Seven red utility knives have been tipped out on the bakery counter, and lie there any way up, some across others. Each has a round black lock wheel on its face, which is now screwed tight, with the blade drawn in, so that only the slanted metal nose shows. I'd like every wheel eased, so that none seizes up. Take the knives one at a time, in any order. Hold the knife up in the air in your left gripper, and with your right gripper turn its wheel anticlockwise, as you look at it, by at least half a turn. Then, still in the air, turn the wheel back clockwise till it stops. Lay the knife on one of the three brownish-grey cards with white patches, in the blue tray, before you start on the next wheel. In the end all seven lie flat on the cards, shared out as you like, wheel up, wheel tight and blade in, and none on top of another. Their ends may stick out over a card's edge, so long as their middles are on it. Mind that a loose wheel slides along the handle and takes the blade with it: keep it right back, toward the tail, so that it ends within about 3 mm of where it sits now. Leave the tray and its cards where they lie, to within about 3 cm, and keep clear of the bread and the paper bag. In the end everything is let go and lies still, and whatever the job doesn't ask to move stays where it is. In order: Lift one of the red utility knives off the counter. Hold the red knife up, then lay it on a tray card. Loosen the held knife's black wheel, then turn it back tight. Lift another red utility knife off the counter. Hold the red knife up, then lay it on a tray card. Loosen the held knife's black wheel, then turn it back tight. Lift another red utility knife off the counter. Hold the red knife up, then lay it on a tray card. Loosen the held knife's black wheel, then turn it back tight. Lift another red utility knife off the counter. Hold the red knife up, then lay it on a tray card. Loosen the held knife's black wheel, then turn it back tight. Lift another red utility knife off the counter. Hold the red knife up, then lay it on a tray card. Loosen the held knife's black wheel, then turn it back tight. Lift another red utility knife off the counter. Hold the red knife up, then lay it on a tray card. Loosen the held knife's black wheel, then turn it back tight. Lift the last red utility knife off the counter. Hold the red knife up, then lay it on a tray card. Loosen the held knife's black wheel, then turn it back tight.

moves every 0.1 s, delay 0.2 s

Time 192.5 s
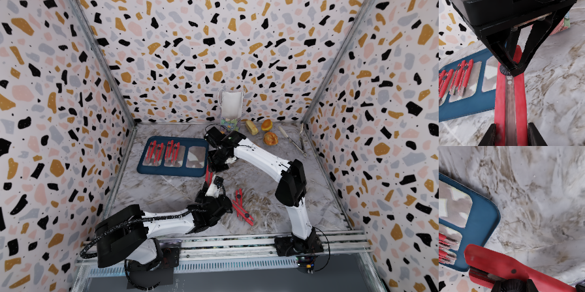C552 R494688360466594506539520410021 L491690344493533594591541493028

R499499503 L504500499
R499499503 L504500499
R499499503 L504500499
R499499503 L503500499
R499499503 L503500500
R499499502 L503500499
R499500502 L503500499
L503500499
L503500500
L503500500
R499500501 L503500499
R499500501 L503500499
L503500500
L503500500
L503500500
R498500501499503501539 L503500500
R498499501498506501539 L503500500
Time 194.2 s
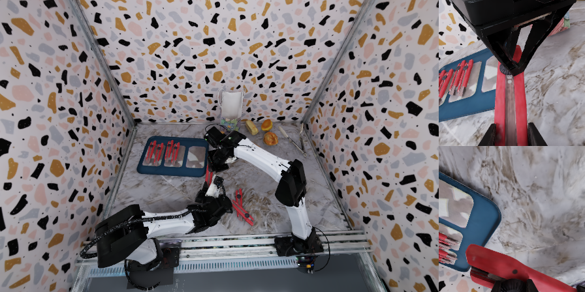C552 R494688360466594507540521411021 L491690344493533594591541493028

R500501496496505501522
R503505490493504499500 L498497501
R503505489493503499500 L498497501
R502505489493502499500 L498498501
R503504485494502499500 L498497501
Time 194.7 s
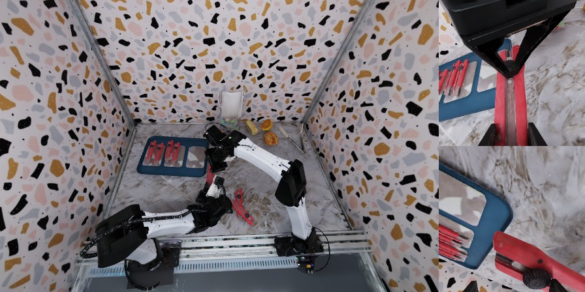C552 R492686363464593512536526410060 L493690344495535594591539490028

R505502482494501498500 L498498501
R508493482494501498500 L498498501
R513484482494501498500 L498498501
R517472481494501498500 L498498501
R522462479494501498500 L498499500
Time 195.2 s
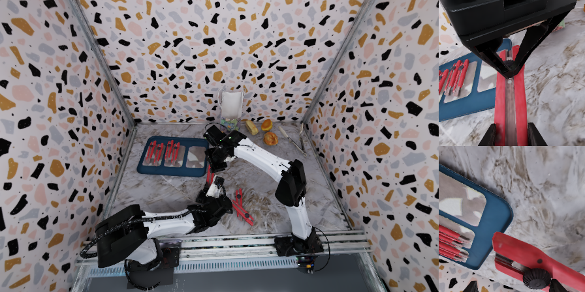C552 R492686363464593512535526410060 L492690344495534594592539491028

R536471482493501497500 L489504509500498498490
R558496478487500491500 L474502522502492493490
R572517479483500487500 L465503531502490489490
R574527479482498486500 L462503535503490487490
R569529476481497487500 L466500535504491485490
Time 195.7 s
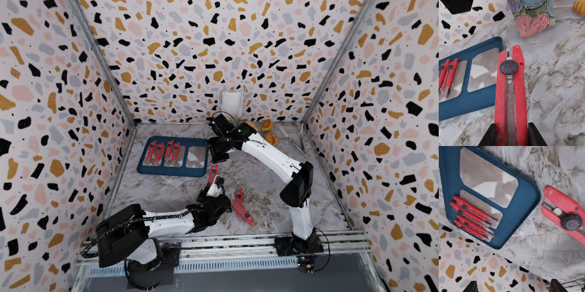C552 R496670370455586523529539412060 L491694347499539592593534487028

R551525468489480486500 L467499536504493485490
R535520462495464484500 L468500537504494486490
R524518456499455483500 L469500536504495488490
R521518455501449482500 L470500536505496489490
R521519455503447481500 L470499536505496490490
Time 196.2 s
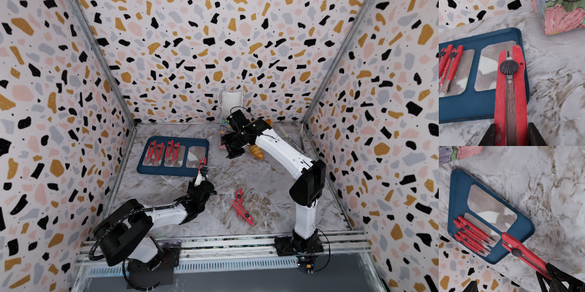C552 R509673376459588524548543424060 L479699359497543590598520493028

R521519455503448481500 L469498535506496491490
R521519455503446481500 L468497536506497492490
R521519455504445481500 L469494538506497493490
R522519455503446481500 L470491538507497493490
R526524447499460484500 L471487542508497493490
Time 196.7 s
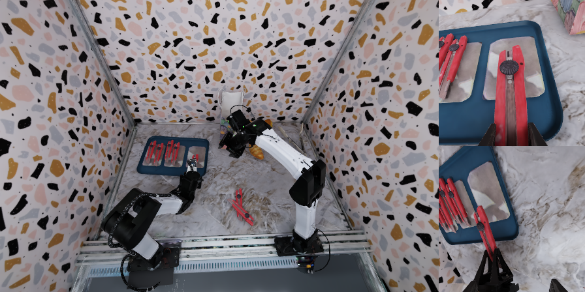C552 R509673376458588524585547476060 L468706370499547588599512495028

R530529439495473488500 L471485544509498494490
R533530434492483490500 L470485543509498495490
R531528433494487494500 L472485539509498496490
R530530433496490495500 L474484535509498497490
R533537431496491495500 L474483534509497498490
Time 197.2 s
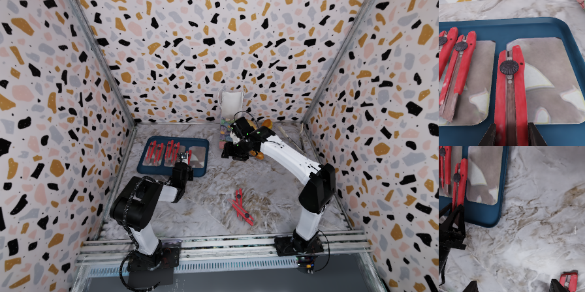C552 R514677368457587525590541512060 L458711382501550587600505496028

R527532444493493494500 L479481527510497499490
R527533447494493494500 L481482523510497499490
R529537445495493494500 L482485520509496499490
R529540445492493492500 L483484518509496500490
R530538443493493492500 L481483519510495500490
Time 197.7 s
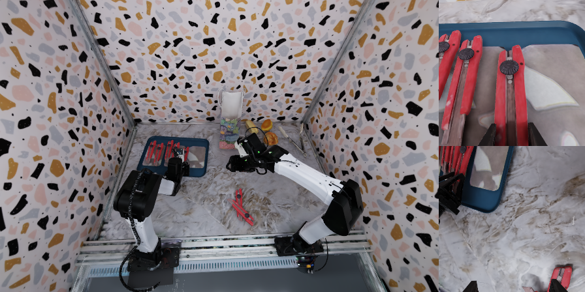C552 R520682356451581532587543524060 L455713388504550586600502494028

R524533456492495492500 L482480517510495500490
R530543446493494491500 L483482516510495500490
R533546442495492491500 L483484515510494501490
R532544447492493490500 L484483514510494501490
R532543448494493490500 L484486513510494501490
